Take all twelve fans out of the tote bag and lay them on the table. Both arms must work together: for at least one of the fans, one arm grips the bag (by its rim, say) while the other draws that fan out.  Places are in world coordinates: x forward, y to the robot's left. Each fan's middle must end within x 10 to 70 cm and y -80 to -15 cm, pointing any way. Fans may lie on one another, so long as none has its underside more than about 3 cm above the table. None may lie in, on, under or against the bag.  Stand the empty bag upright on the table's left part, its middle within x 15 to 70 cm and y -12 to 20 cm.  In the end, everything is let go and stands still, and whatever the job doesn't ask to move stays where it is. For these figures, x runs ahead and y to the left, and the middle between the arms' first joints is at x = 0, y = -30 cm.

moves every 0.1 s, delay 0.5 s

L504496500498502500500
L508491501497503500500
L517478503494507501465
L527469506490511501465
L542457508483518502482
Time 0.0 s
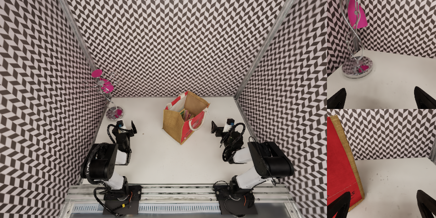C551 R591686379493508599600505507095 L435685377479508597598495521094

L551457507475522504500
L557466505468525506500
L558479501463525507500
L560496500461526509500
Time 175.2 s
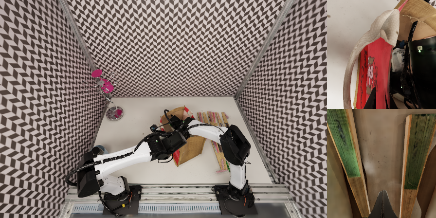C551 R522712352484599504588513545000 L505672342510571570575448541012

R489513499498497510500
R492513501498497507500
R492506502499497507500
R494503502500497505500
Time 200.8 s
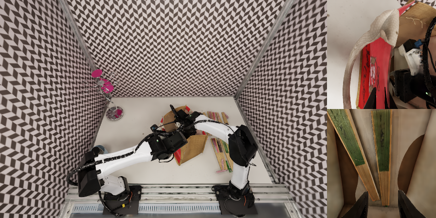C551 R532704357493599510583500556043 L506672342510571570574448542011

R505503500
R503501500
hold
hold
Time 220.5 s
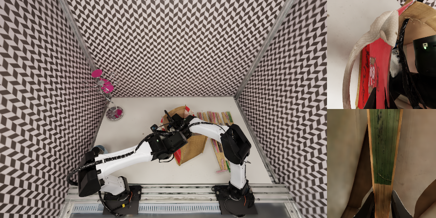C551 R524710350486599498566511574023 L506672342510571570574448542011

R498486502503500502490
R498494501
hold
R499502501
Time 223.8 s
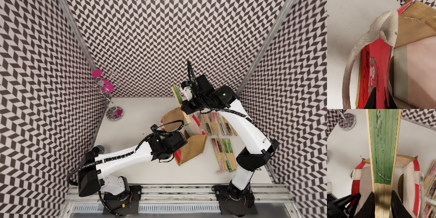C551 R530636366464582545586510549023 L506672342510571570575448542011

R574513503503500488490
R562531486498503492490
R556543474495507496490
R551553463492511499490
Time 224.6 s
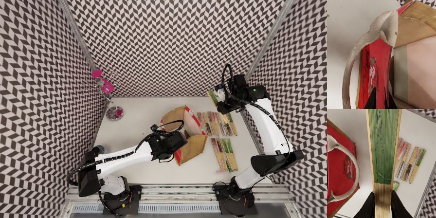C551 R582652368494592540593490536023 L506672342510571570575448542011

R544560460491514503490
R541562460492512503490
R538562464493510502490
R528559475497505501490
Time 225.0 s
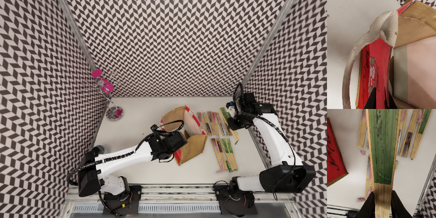C551 R599671352500596526598494520023 L506672342510571570575448542011

R522557483
R514549493503498500490
R510542498504498500490
R506531504504498500490
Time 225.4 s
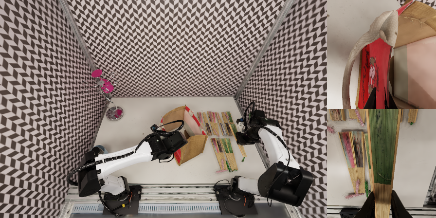C551 R614692337501599512600499502023 L506672342510571570575448542011

R503525504504498500490
R501518503503499500490
R500515500
R499511499
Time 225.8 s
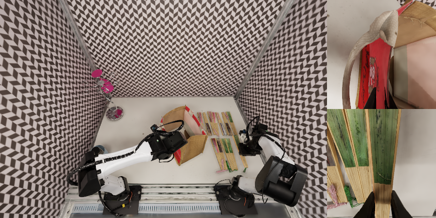C551 R619709331501600509600499500023 L506672342510571570575448542011

R498509497
R497507495
R496506494
R495506493499500503490
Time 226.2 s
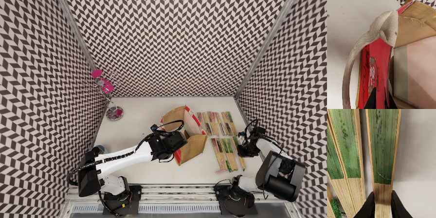C551 R620714333502599512600498501023 L506672342510571570575448542011

R496505494
R498503496
hold
hold
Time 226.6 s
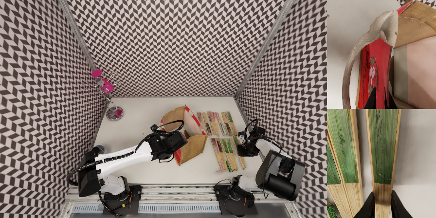C551 R621715334503599513600497501023 L506672342510571570575448542011

hold
hold
R500499500500500500514 L493500503500502501490
R500499500500500500514 L486500505499503502490
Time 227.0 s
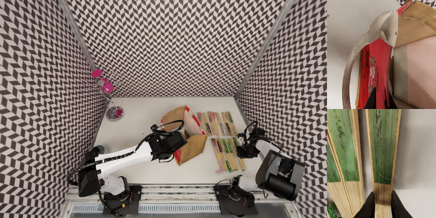C551 R620716332500599512600499501023 L506672342510571570575448542011

R500495500500500500512 L471500510499507504490
R500491500 L457499515499510507490
R500479500 L447498519499513508490
R501467501 L447497520499516509490
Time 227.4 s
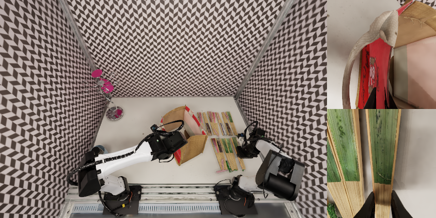C551 R620716332500599513600500501023 L506672342510571570575448542011

R501453503 L449500518499519510490
R500447500 L452502517498521510490
R497447495 L453502516498522511490
R495449492496500501500 L454502516498522511490
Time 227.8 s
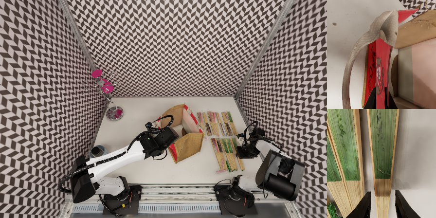C551 R619715332500599512600500501035 L493672347511573568578451540011

R494460490495500502500 L452502516498523511490
R494470489495500502500 L450502517498524511490
R494484489496500502500 L450500517498524511490
R495491491497500501500 L452499518499524511490
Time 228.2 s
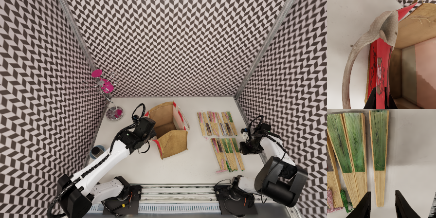C551 R621700335502599516600498501035 L474672355513575565585458532011

R497494494 L454499516499524511490
R499494497 L454499516499523511490
R500494498 L464500513499520513490
R500494499 L474500510499517515490
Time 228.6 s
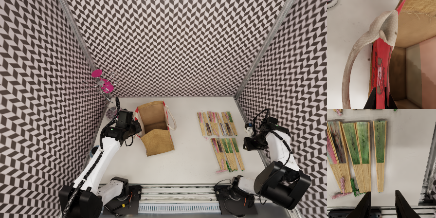C551 R621690334501599514600499501035 L454672362515578561591466521011

R500494500 L490500503499512514490
R501495501 L496500501500507513490
R501498500 L497500499500503510490
L495500499500501508490
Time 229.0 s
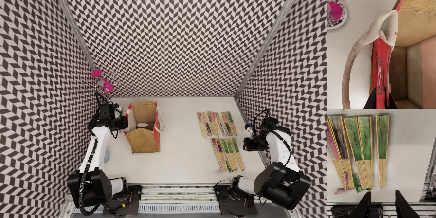C551 R620690333500599512600500501035 L438672368520580556596473505011

L494500499500500506490
L494499499500499505490
L494499499500499505490
L494499499500499505490
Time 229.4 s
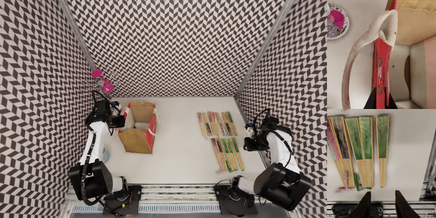C551 R620689333500599513600500501035 L438672370518582554598482495011

L494499499500499504490
L494499499500499504490
L495499499500499503490
L496500499
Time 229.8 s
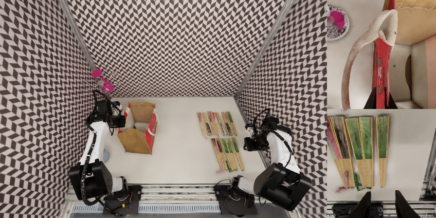C551 R620689333500599513600500501035 L438672370517582554598483494011

L497500500
L498500500
hold
L499500500499499500539
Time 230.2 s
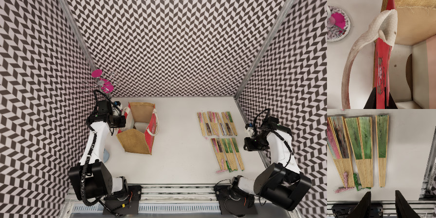C551 R620689332501599513600499501035 L437672370516582554599486493011

L500500500500499499539
L501498501500500498528
L506496504502501496500
L506492503502502496500
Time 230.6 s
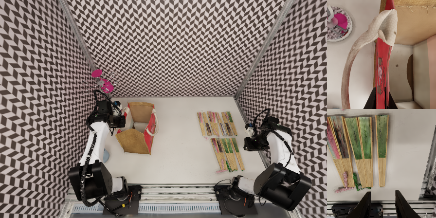C551 R620689332501599513600499501035 L437672369514583554599487494011

L506489502502502496500
L505478499502502496500
L504469496502502497500
L504460492502502497500
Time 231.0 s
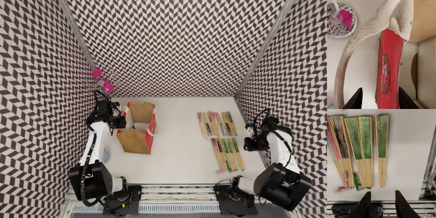C551 R620689332501599513600499501035 L435673368510585553600491497049

L504457488501503497500
L505458485500503496500
L505460484499503496500
L507472486498504496500
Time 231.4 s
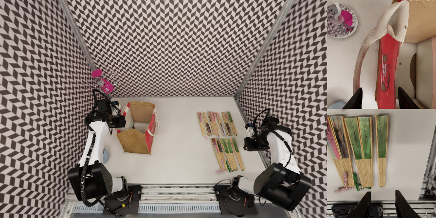C551 R620689332501599513600499501035 L434668368510584553599490497049

L507483488497504496500
L508495492497504496500
L507500496498503497500
L507500499500503497500
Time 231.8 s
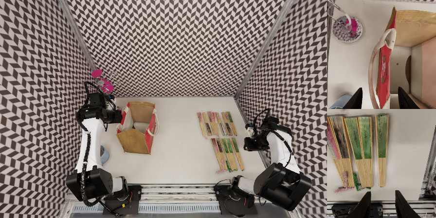C551 R620689332501599513600499501035 L433652365509582556600491498049

L507499501501503497500
L506498502502503497500
L506498503502503497500
L505498503502503498500
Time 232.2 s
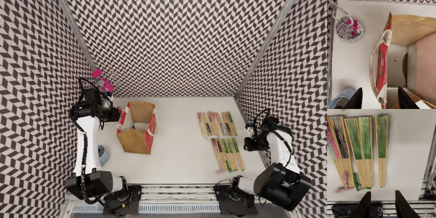C551 R620689333501599513600499501035 L433648362510584554599490498049

L504498502
L502499502
L501499502
L500499502
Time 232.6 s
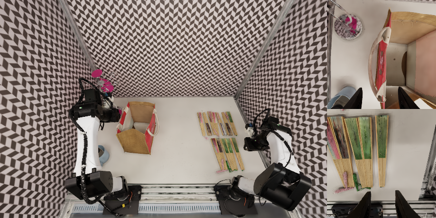C551 R620689332501599513600499501035 L434649362511584553599488497049

hold
hold
hold
hold
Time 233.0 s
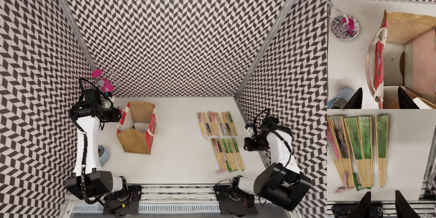C551 R620689332501599513600499501035 L435648362514583554599487495049

hold
hold
hold
hold
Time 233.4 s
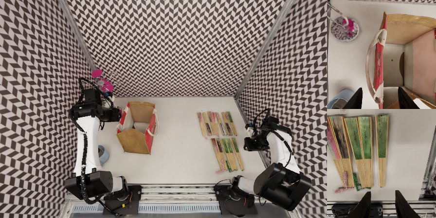C551 R620689332501599513600499501035 L435648363514583554599487495049

hold
hold
hold
hold
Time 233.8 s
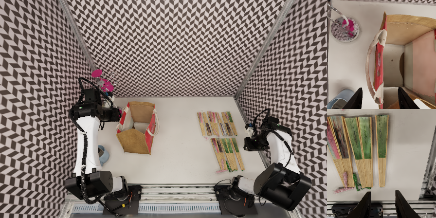C551 R620689332501599513600499501035 L434648363514583554599487495049

hold
hold
hold
hold
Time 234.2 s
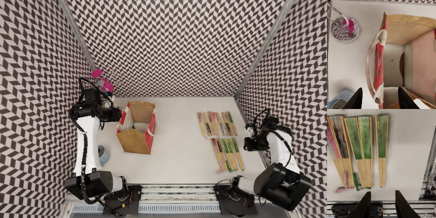C551 R620689332501599513600499501035 L434648363514583554599487495049

done
